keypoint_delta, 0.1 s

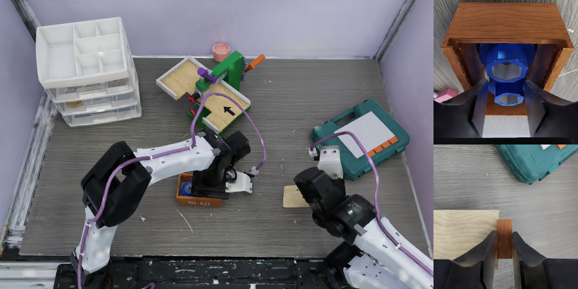R 298 859 347, 33 61 72, 92 -37 -10, 17. L -48 942 388, -5 100 3, -8 2 -100, 42. Camera 980, 0 87 49, 100 0 0

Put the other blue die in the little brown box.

R474520502493485510464502514 L498479498500500494500501504
